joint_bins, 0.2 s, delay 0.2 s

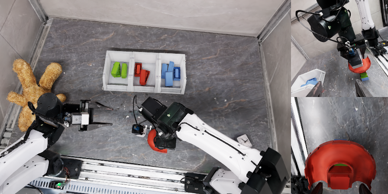R joints 56 85 64 -69 1 -34, 140 -106 119, 0 -1 -100, 100 -3 0, 51. L joints -14 56 12 42 73 27, 168 93 221, 3 -100 0, -91 -3 -42, 48. Camera -28 -41 878, 39 3 -92, 11 -99 2

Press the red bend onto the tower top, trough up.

128 90 112 126 128 128 139 128 128 128 128 128 128 130
